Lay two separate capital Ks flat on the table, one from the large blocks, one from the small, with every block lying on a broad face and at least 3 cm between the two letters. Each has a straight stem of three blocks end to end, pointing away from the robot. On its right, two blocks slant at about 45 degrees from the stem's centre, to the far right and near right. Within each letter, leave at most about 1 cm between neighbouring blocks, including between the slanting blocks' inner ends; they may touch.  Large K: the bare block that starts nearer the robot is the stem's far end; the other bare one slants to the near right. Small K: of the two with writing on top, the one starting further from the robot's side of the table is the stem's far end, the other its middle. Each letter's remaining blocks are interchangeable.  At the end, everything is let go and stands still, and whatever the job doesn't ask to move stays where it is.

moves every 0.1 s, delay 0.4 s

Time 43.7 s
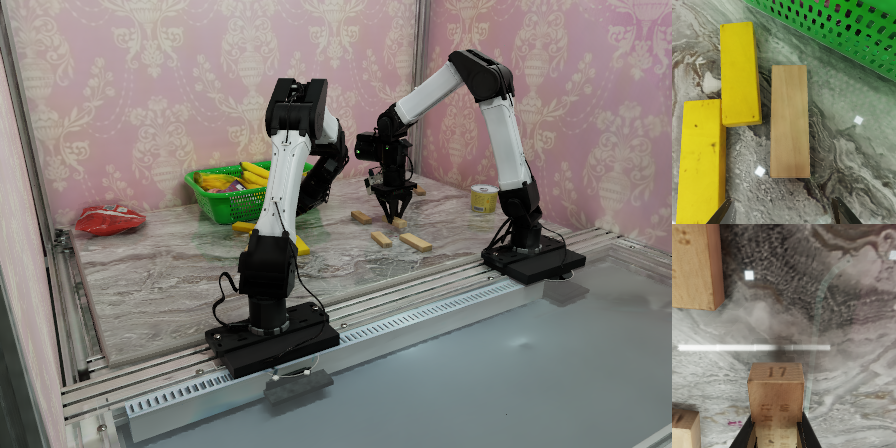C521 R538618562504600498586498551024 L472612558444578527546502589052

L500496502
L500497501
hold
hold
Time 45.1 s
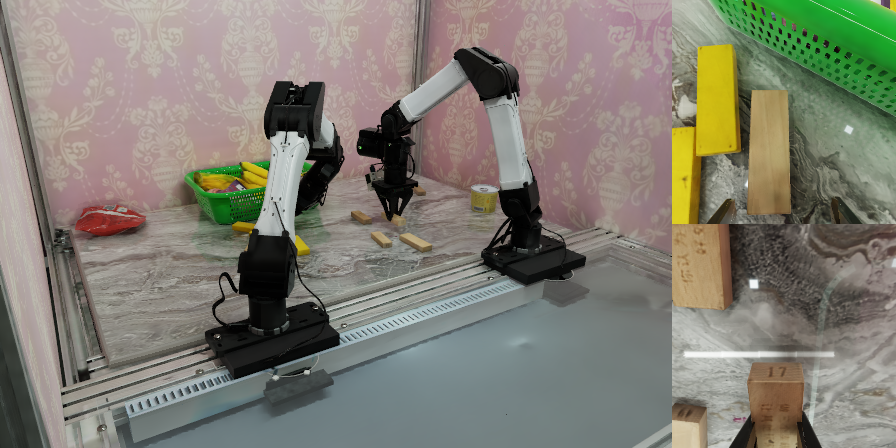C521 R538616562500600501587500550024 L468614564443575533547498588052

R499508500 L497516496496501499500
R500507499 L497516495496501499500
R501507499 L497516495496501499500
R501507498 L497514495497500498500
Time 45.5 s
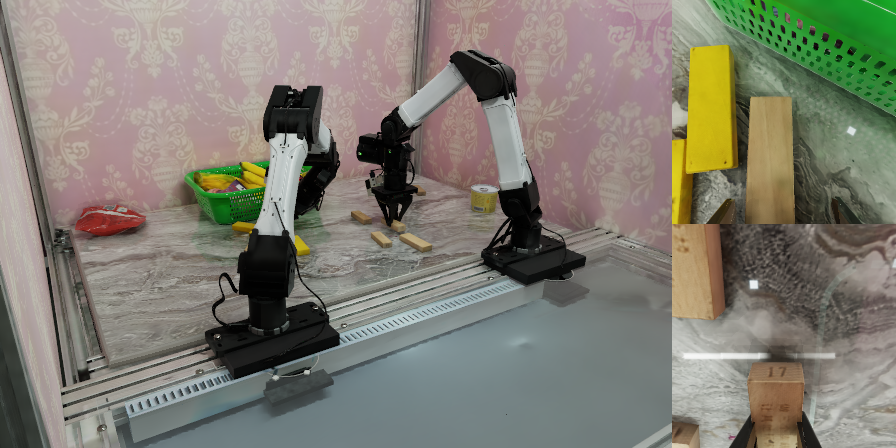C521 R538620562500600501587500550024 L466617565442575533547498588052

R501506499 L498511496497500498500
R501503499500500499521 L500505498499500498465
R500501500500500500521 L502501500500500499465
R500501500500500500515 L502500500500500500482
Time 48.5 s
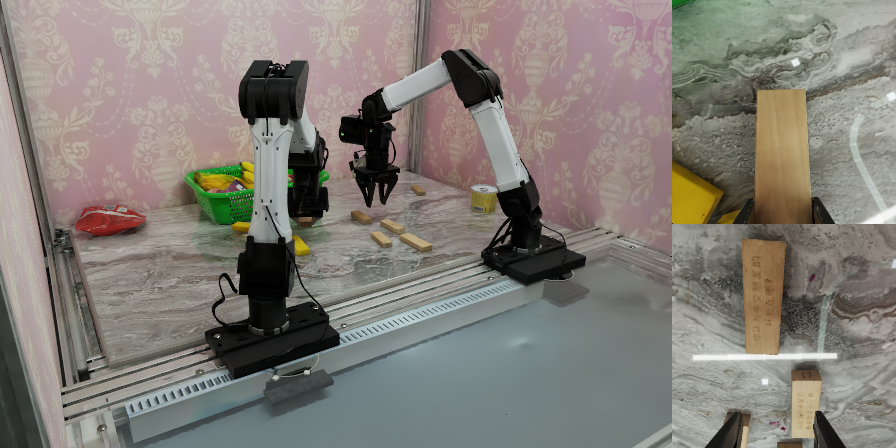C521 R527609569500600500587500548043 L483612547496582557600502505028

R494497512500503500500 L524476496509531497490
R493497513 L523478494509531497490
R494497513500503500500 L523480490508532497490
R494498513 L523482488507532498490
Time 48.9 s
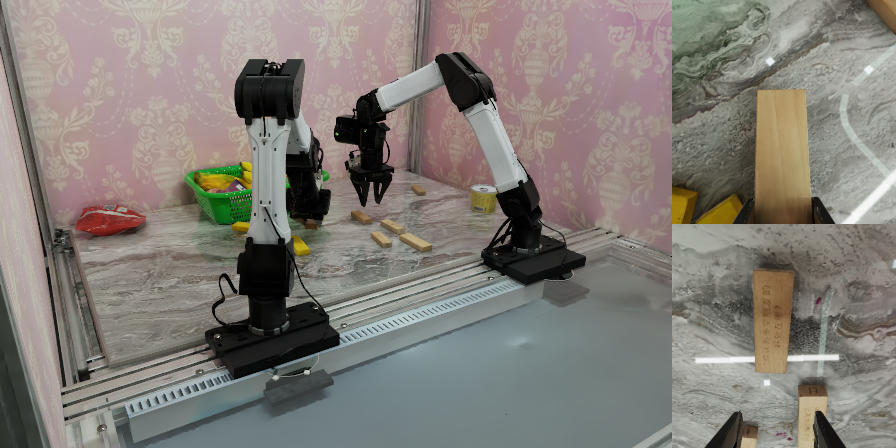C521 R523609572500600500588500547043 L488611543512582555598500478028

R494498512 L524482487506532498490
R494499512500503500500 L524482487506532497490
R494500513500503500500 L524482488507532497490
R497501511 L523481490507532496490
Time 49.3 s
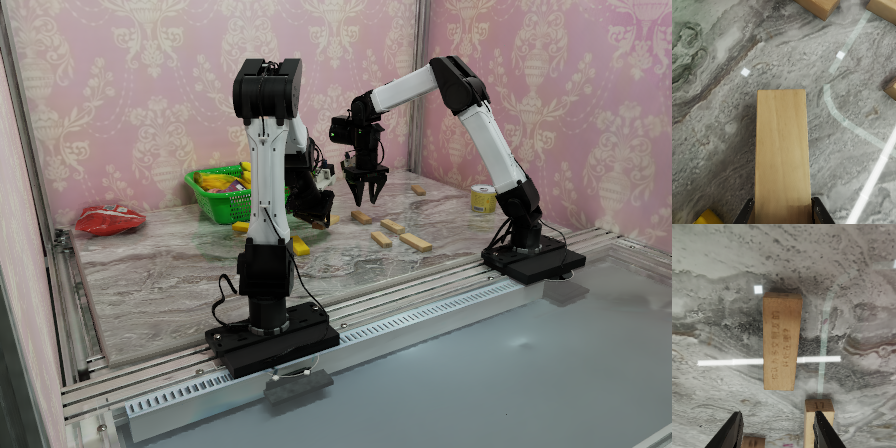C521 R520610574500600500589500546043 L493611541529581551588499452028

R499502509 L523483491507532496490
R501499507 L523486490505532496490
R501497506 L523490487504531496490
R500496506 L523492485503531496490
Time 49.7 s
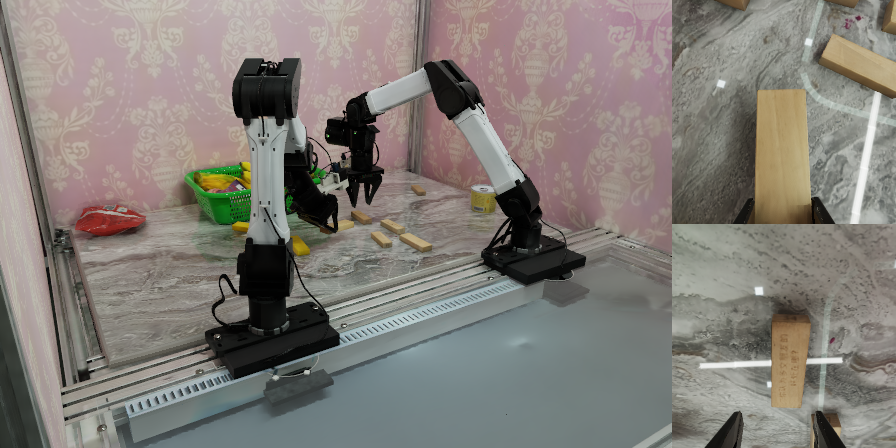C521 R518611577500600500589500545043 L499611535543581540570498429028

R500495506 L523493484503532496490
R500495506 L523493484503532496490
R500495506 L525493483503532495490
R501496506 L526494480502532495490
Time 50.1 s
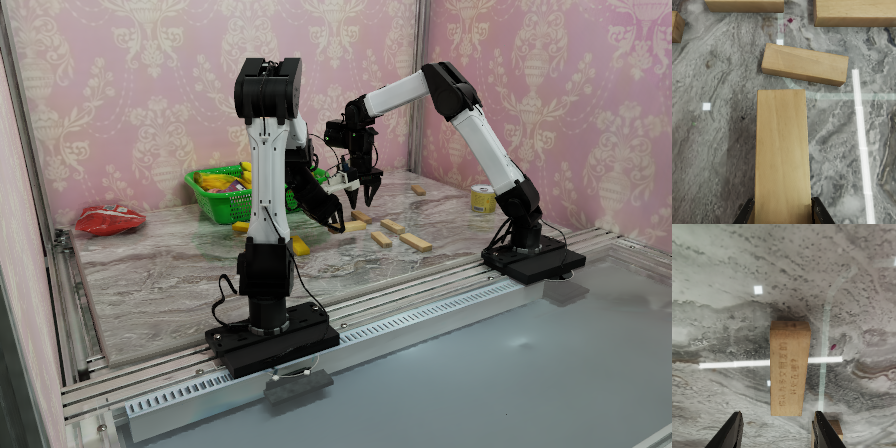C521 R518613577501600500589499545043 L504610531553580528547499412028

R501498504 L524495481501531495490
L519494485501523495490
L516494487501520494490
L514494487500518494490
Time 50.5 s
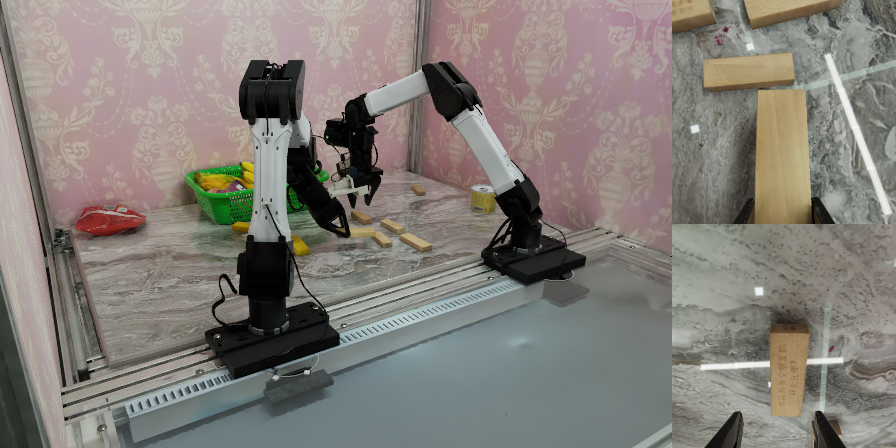C521 R517612578500600500590500544043 L508612528559580512521500402028

L514494490500517494490
L514494491500516494490
L513495491500515495490
L511496493500514495490
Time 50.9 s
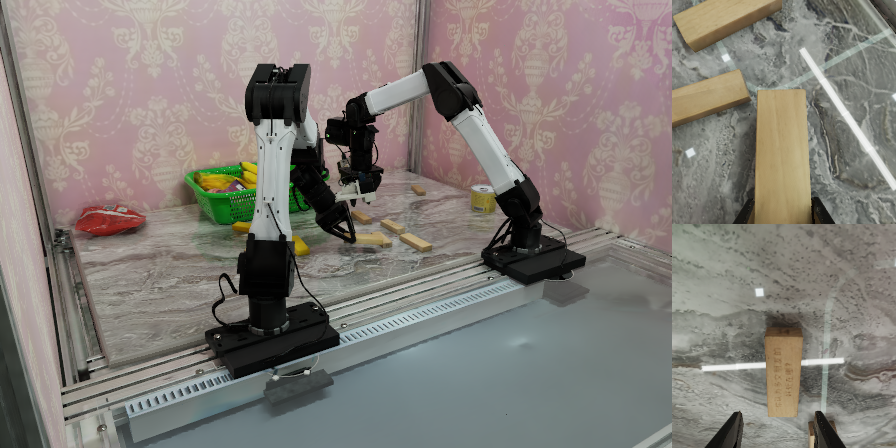C521 R518612579500600500590500544043 L511613524560580499498500400028

L509497494499513495490
L508495495499510495490
L508492495499506495490
L508490495499504495490
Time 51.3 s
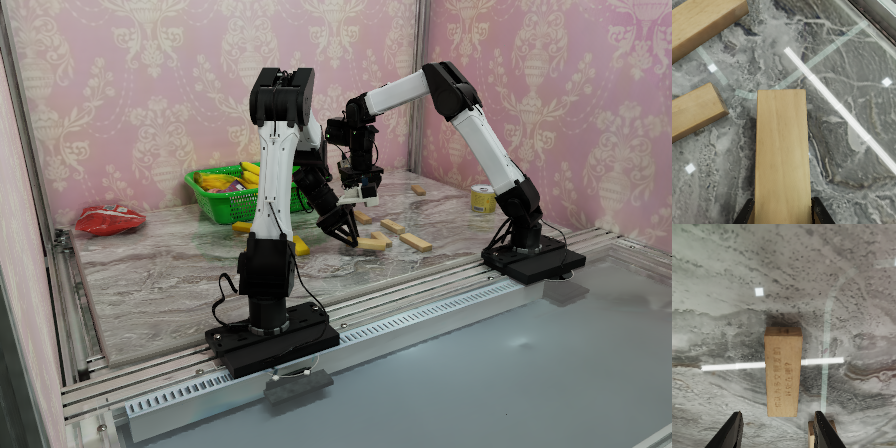C521 R518612579500600500590500544043 L513615523560580491484501401028

L508489496499502495490
L508489497499502495490
L508490497499501495490
L507490498499501496490
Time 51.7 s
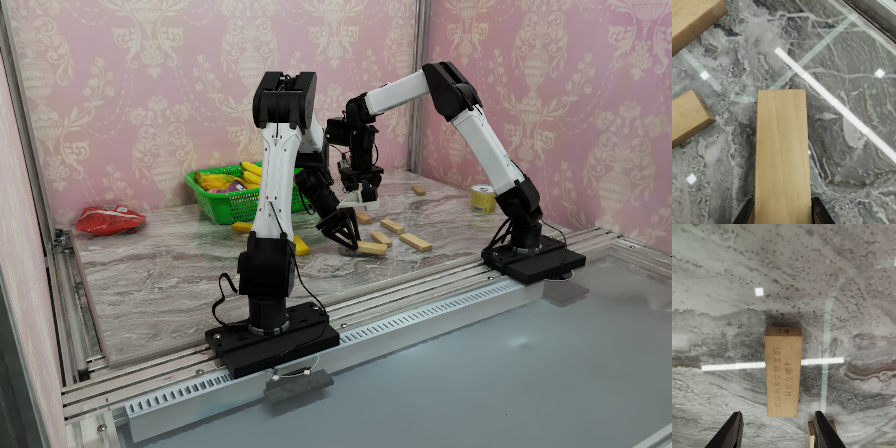C521 R518612579500600500590500544043 L513617522559580486476501403028

L505493499499500497490
L503494500
L501496500
hold
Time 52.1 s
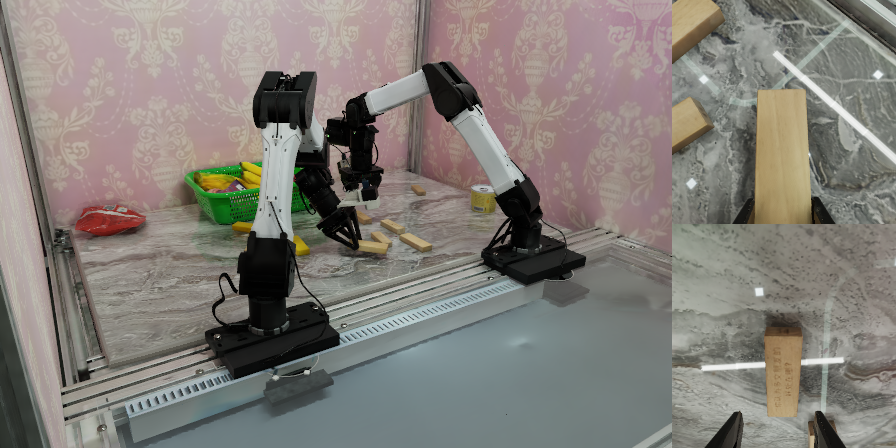C521 R518612579500600500590500544043 L514616522560578485474501403028

hold
hold
hold
R499511502
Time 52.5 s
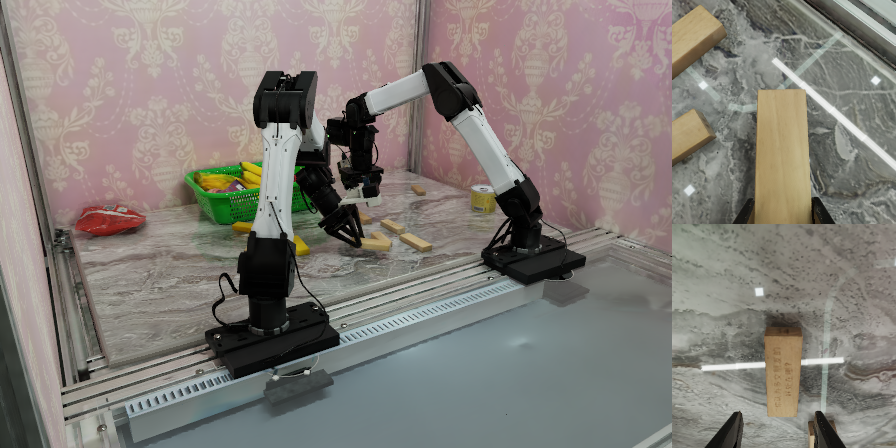C521 R518612579500600500590500544043 L515615521562577484474500403028

R498522504501501501500
R499528503 L500506501
R502531501500501499500 L501513500
R503524500 L501518500
R503518500 L500522499
R503511499 L500521498
R503506500 L500520498
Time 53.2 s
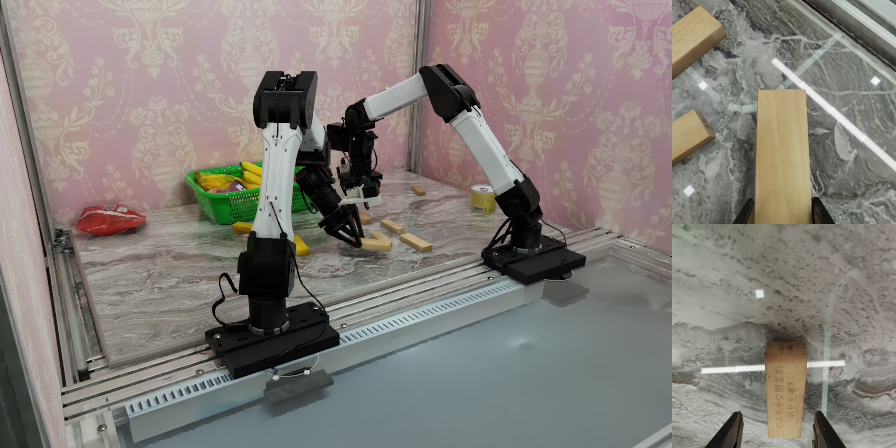C521 R517617579500600500590500544043 L515615521562577484474501403028

R502504500 L500519497
R503503500 L500517496497500501490
R504503499 L499516496497500501490
R504503499 L499515495497500501490
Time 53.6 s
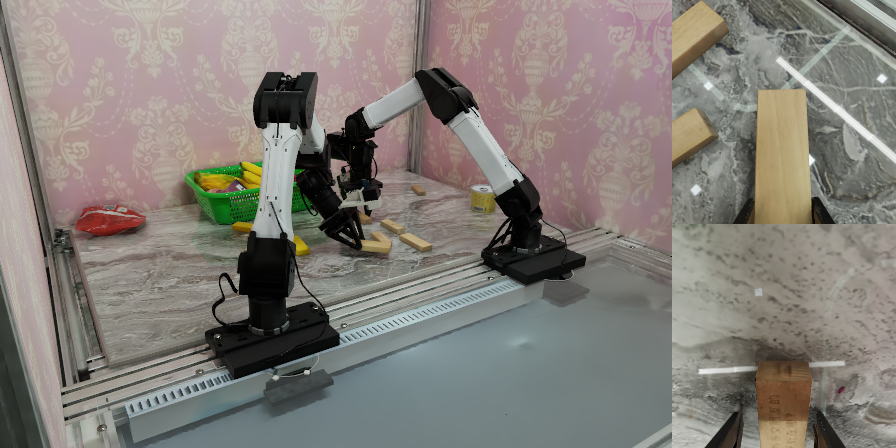C521 R517621579501600500590499544043 L516616522562577486474504404028

R504503499 L499515495497500501490
R502501500 L499515495497500501490
R501500501500500500468 L499513495497500501521
R501499501500500500468 L500508497498500500521
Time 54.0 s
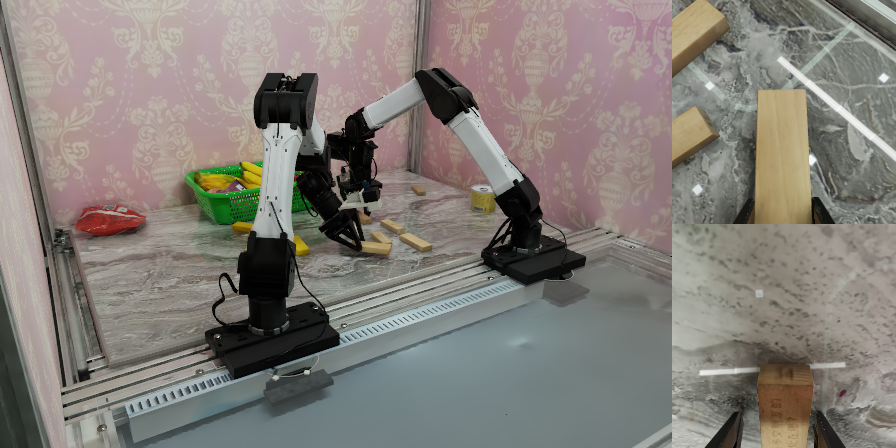C521 R517622579500600500590500544043 L516617522562577486474504404028

R501499501500500500483 L500503500499500500515
R501499501500500500489
R501499500500500500489
R500499500500500500489
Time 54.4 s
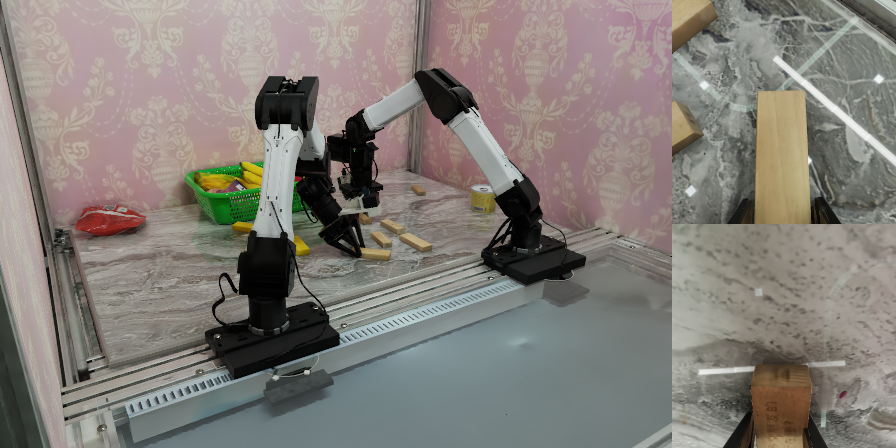C521 R518623579501600500590499543026 L515621521562577484474501404041

R500479500 L492479503
R500459500 L483459505
R500457500 L477456508501501504500
R500462501501499501490 L473460508503502508500
R505472499 L468468507504503514500
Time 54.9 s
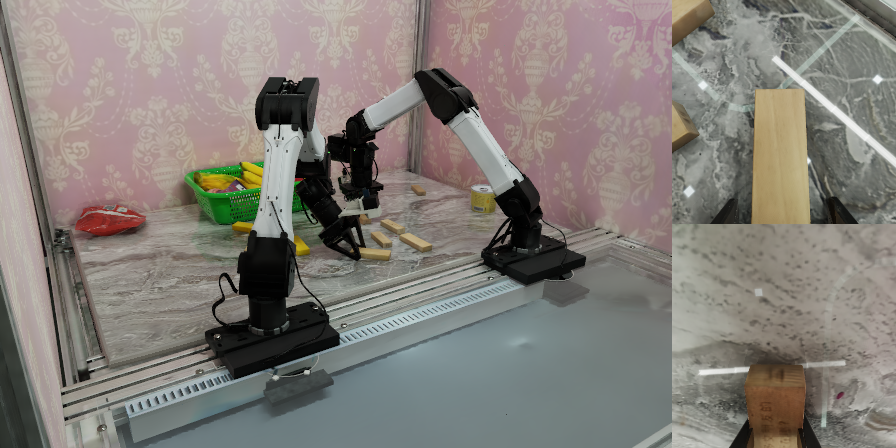C521 R518623579501600500590499543024 L515621521562577484474501404048

R508477498501498500490 L463475507504505518500
R508479500501497501490 L458479511505505521500
R509480501502497502490 L454483513505505522500
R511483500502496502490 L452489511504505523500
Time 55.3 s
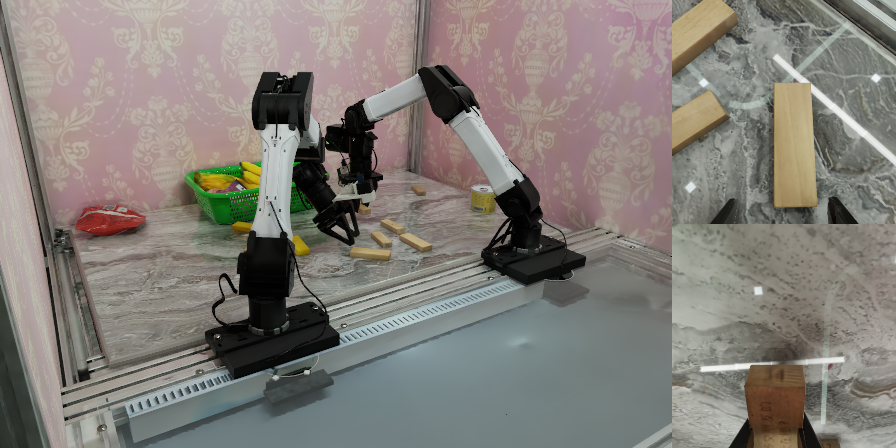C521 R518616579502600499590499543024 L511613525560578484474500404048

R511486499501496502490 L452494510503505524500
R509489500502496502490 L451499510503505524500
R506490502502496503490 L451502511502505524500
R505492502503496503490 L450503512503506524500
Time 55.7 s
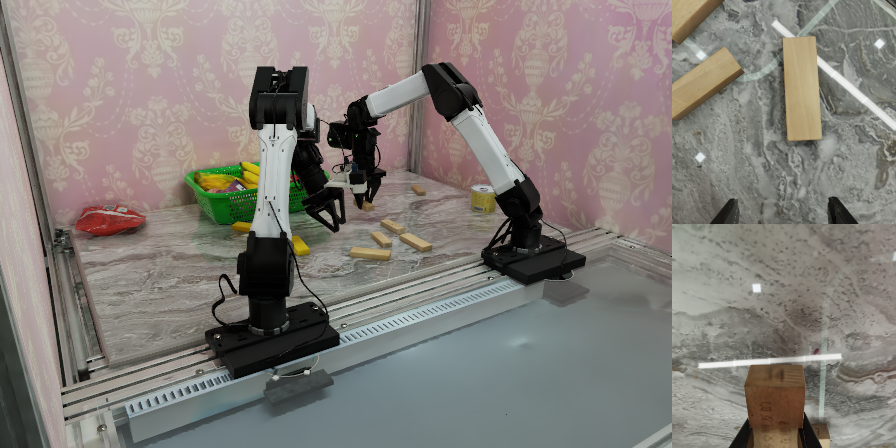C521 R521614579503600498590498543024 L502607530546588487470502405048

R504492503503496504490 L450502514503506524500
R502493503503496504490 L450502514504506524500
R501494503503496504490 L452501514504505523500
R498492504503496504490 L461500510503504518500
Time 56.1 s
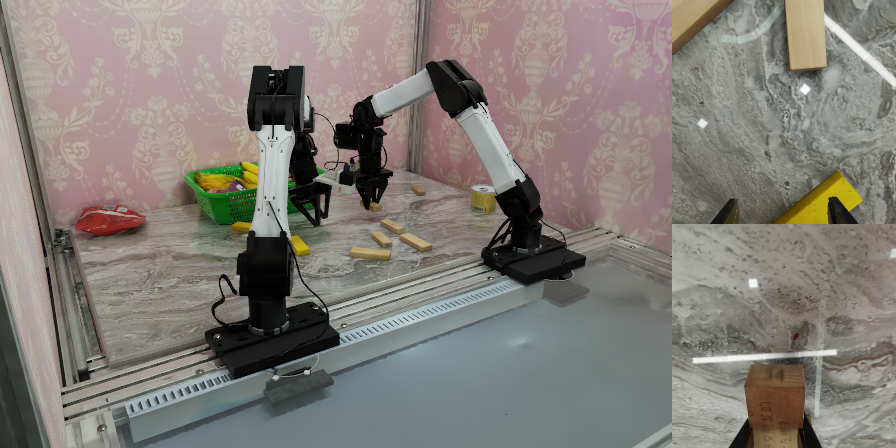C521 R525614578504600497589498545024 L491607535528596490466500406048

R497493503503497504490 L464500511503504516500
R496492504503497504490 L468500511504504515500
R497492503503497503490 L469500512504503514500
R497492503502497503490 L472500512504503513500
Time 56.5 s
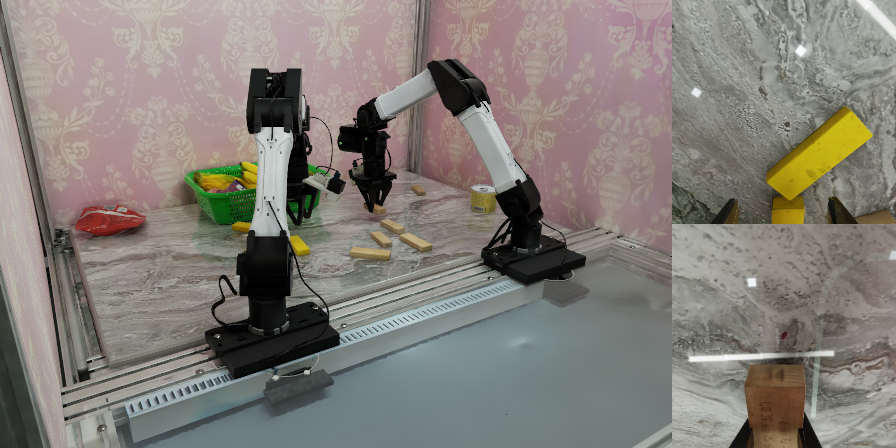C521 R527616577504600497588498547024 L480608539509599493462497407048

R497491503502498503490 L475499510504502511500
R497492502502498503490 L478500509504502510500
R497493502502498503490 L479499508504502509500
R497493501502498503490 L479501507503502509500
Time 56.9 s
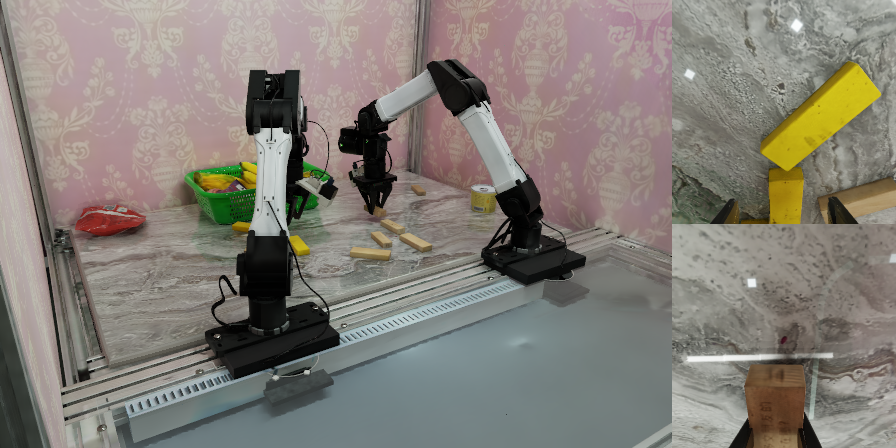C521 R527617578504600498588498548024 L474609541499600495460495409048

R497493502502498503490 L479503505502502509500
R497493502502498503490 L480503503501501509500
R497491502502498503490 L483503501501501508500
R497491502502498502490 L486503500500500506500
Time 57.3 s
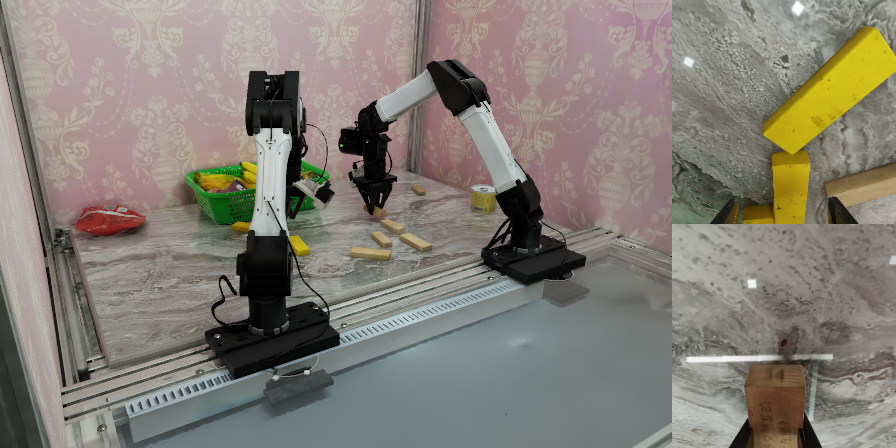C521 R527618578503600498587498549024 L471610544493600499458496409048

R497490502502498502490 L487502499500500505500
R497490502502498502490 L488500500500500505500
R497490502502498502490 L488500499500500505500
R497491502 L490500499499500504500
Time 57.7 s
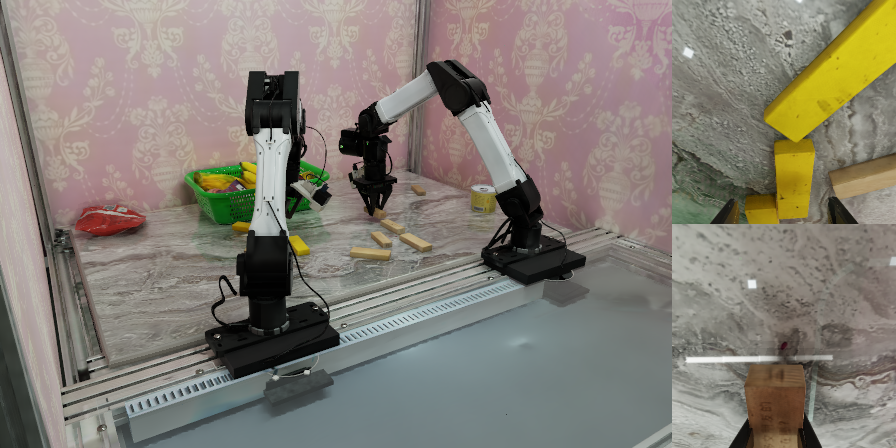C521 R527618578503600498587498549024 L469610545489599501458496409048

R498494501 L493500499
R498497501 L497499499
hold
hold
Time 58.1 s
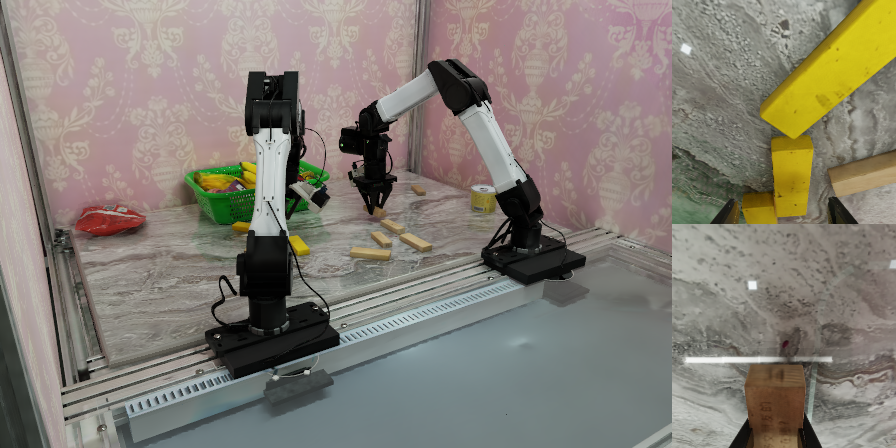C521 R527617578502600499587499550024 L468611545487599501458495409048

hold
hold
hold
hold
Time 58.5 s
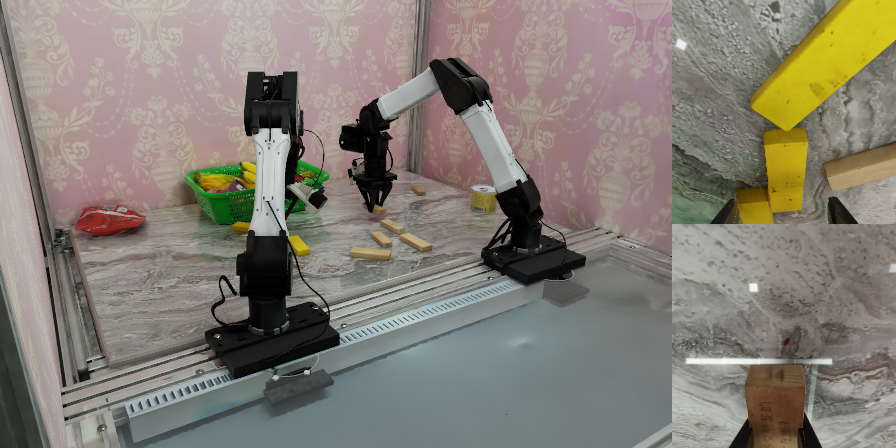C521 R527616578501600500586499550024 L466611545484599501458494409048

R501502499
R501502499
R501502499 L501499502
R501502499
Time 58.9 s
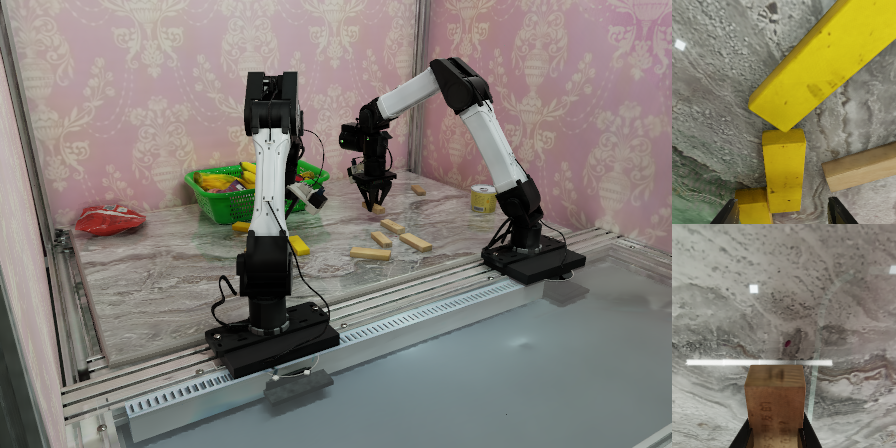C521 R526615579501600500586499550024 L466611545484599500458493410048

R501502499
R501502499
R501502499
L497511502501500500500
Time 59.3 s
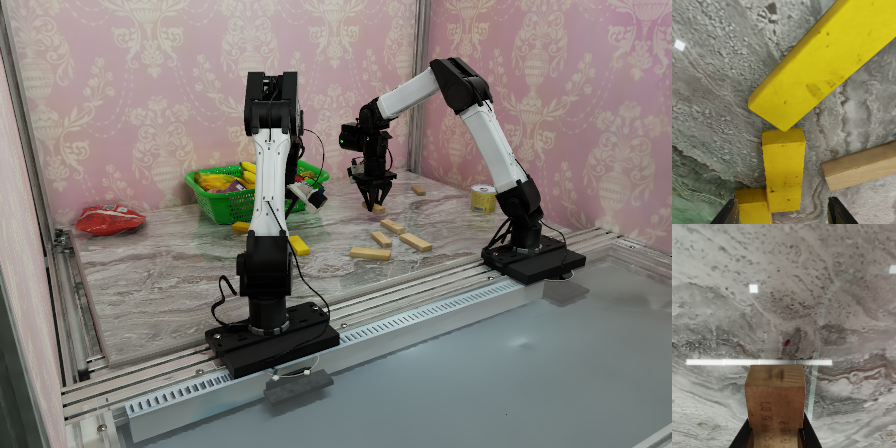C521 R527615579501600500586499550024 L466611545484599500458493410048

R501502499 L495522504502500500500
R502509500 L495529503
R503516501499501499490 L494532500
R504520500 L494525500500500500500
R503522499 L495517501
R503521499 L497510502
